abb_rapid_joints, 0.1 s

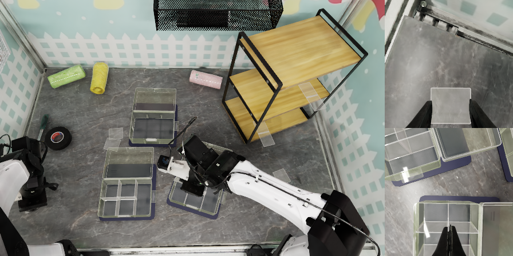R joints 47 93 64 -38 -10 -24, 226 -14 97, 13 39 -91, 96 -29 1, 1. L joints 20 85 47 -53 -25 -92, 176 450 51, -19 39 -90, 92 40 -2, 47. Camera -5 -3 863, 47 -5 -88, -2 -100 4
T_ROB_R: MoveAbsJ [47.4,92.8,63.6,-38.0,-9.9,-23.8], vmax, fine, tool0;
T_ROB_R: g_MoveTo 0.7;
T_ROB_L: MoveAbsJ [20.5,85.4,47.1,-53.4,-24.8,-91.8], vmax, fine, tool0;
T_ROB_L: g_MoveTo 47.2;

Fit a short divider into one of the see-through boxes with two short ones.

T_ROB_R: MoveAbsJ [47.4,93.4,63.5,-38.3,-9.8,-23.8], vmax, fine, tool0;
T_ROB_R: g_MoveTo 0.0;
T_ROB_L: MoveAbsJ [20.7,83.4,48.7,-54.9,-24.5,-91.6], vmax, fine, tool0;
T_ROB_L: g_MoveTo 43.6;
